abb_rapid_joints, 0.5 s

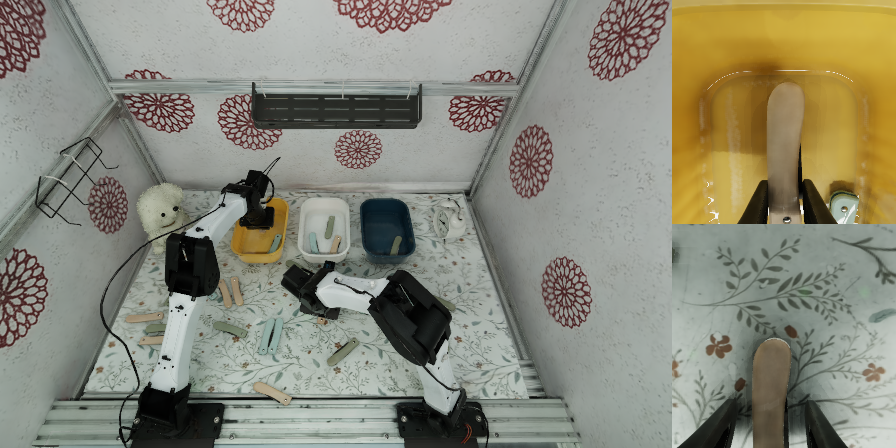R joints 51 115 74 -44 17 64, 282 -29 14, 33 -8 -94, -23 -97 0, 49. L joints -14 148 134 -57 -6 -12, 561 180 40, 35 -2 -94, -3 -100 1, 23. Camera -125 -53 879, 64 -1 -77, -1 -100 1
T_ROB_R: MoveAbsJ [51.0,115.1,74.0,-44.0,16.7,64.0], vmax, fine, tool0;
T_ROB_R: g_MoveTo 49.2;
T_ROB_L: MoveAbsJ [-13.5,147.9,133.9,-57.0,-6.3,-11.7], vmax, fine, tool0;
T_ROB_L: g_MoveTo 22.6;

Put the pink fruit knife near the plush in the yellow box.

T_ROB_R: MoveAbsJ [51.2,116.4,73.8,-43.1,16.6,63.7], vmax, fine, tool0;
T_ROB_R: g_MoveTo 8.1;
T_ROB_L: MoveAbsJ [-13.2,149.7,133.2,-55.2,-6.3,-11.2], vmax, fine, tool0;
T_ROB_L: g_MoveTo 35.5;
